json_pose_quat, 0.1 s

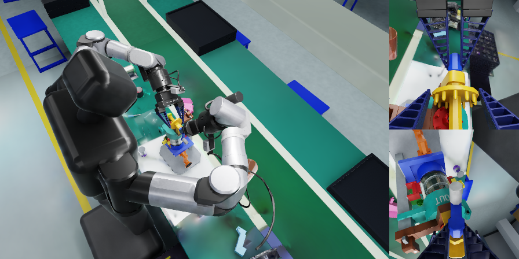R 290 -52 347, -34 47 -82, -94 -7 35, 19. L 286 -4 345, -12 -87 -47, -93 -7 35, 66. Camera 26 -536 1228, 29 45 -84, 83 -55 0
{"right": {"position": [0.290, -0.052, 0.347], "rotation": [0.044, -0.666, 0.682, 0.298], "gripper": 0.019}, "left": {"position": [0.286, -0.004, 0.345], "rotation": [0.447, 0.685, -0.517, 0.252], "gripper": 0.066}}

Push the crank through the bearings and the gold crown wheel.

{"right": {"position": [0.290, -0.049, 0.347], "rotation": [0.045, -0.667, 0.682, 0.298], "gripper": 0.003}, "left": {"rotation": [0.447, 0.685, -0.518, 0.251], "gripper": 0.067}}
